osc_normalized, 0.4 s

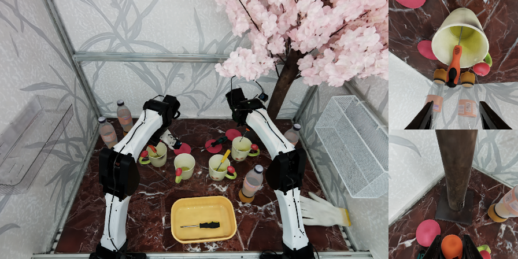R 534 -235 216, 53 -56 -64, -74 -67 -4, 25. L 442 220 185, 30 37 -88, -90 40 -14, 58. Camera -142 51 886, 67 -1 -74, 1 -100 2

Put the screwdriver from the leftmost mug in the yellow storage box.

[0.000, 0.000, 0.000, 0.000, 0.000, 0.000, 1.00, 0.050, 0.047, -0.032, 0.002, 0.050, -0.016, -0.23]
